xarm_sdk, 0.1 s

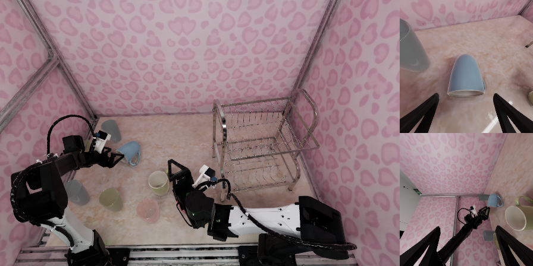R 215 19 268, 88 48 -2, -1 -2 -100, 94. L 416 331 90, 62 -51 -60, -52 -84 18, 93. Camera -132 -77 875, 64 1 -76, -1 -100 -2
right.set_servo_cartesian([215.4, 19.4, 267.7, -91.1, -0.9, -61.3])
right.set_gripper_position(850)
left.set_servo_cartesian([416.4, 331.4, 90.2, 163.4, -51.4, -18.7])
left.set_gripper_position(840)

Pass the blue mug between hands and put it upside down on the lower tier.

left.set_servo_cartesian([427.9, 324.0, 76.6, 163.8, -49.3, -17.6])
left.set_gripper_position(850)
